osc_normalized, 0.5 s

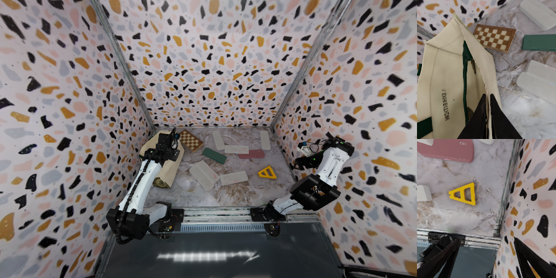R 212 -497 225, 19 0 -98, 16 -99 3, 90. L 306 272 236, 62 1 -78, -30 -92 -26, 5. Camera -131 66 885, 64 -2 -77, -1 -100 1

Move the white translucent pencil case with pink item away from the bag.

[0.745, 0.475, -0.076, -0.065, -0.017, 0.750, -0.92, 0.000, 0.005, -0.069, 0.008, -0.011, -0.007, 0.05]
